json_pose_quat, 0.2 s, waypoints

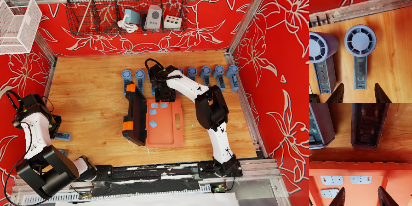R 346 -60 50, 1 0 -100, 0 -100 0, 48. L 176 469 105, 4 29 -96, 99 -17 -1, 47. Camera -103 5 888, 47 -1 -88, -3 -100 0
{"right": {"position": [0.346, -0.060, 0.050], "rotation": [0.002, 1.000, -0.001, 0.003], "gripper": 0.048}, "left": {"position": [0.176, 0.469, 0.105], "rotation": [0.099, -0.756, -0.637, -0.112], "gripper": 0.047}}

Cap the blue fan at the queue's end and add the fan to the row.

{"right": {"position": [0.345, -0.059, 0.036], "rotation": [-0.002, 1.000, -0.014, 0.006], "gripper": 0.049}, "left": {"position": [0.184, 0.477, 0.083], "rotation": [0.094, -0.757, -0.634, -0.127]}}
